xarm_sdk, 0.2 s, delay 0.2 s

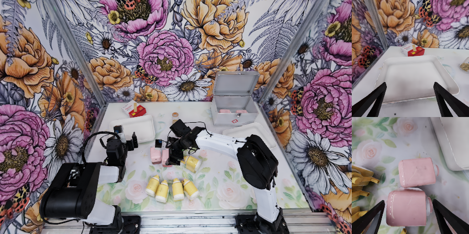R 294 96 73, -2 58 -81, 100 2 -1, 93. L 389 323 116, 95 11 -28, 11 -99 -1, 93. Camera -62 58 798, 65 -1 -76, -1 -100 0
right.set_servo_cartesian([294.4, 95.5, 72.6, -179.6, -35.5, 91.0])
right.set_gripper_position(846)
left.set_servo_cartesian([388.7, 323.1, 116.0, -178.8, -73.9, 5.2])
left.set_gripper_position(849)

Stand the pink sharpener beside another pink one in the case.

right.set_servo_cartesian([297.0, 97.8, 69.2, -180.3, -35.5, 91.1])
right.set_gripper_position(850)
left.set_servo_cartesian([388.7, 323.2, 116.0, -178.8, -74.0, 5.2])
left.set_gripper_position(850)
